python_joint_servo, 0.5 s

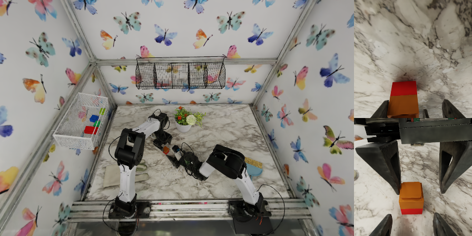R joints 55 129 47 65 4 1, 301 100 30, 62 73 -28, 77 -64 0, 53. L joints -21 121 89 -60 14 -71, 345 135 42, -12 -21 -97, 77 -64 4, 60. Camera -117 65 897, 63 -1 -78, -1 -100 0
right.servo_j([0.965, 2.246, 0.818, 1.133, 0.075, 0.013])
right.gripper.move(0.053)
left.servo_j([-0.360, 2.108, 1.556, -1.054, 0.246, -1.232])
left.gripper.move(0.060)

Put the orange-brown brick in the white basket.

right.gripper.move(0.054)
left.servo_j([-0.360, 2.120, 1.559, -1.097, 0.256, -1.251])
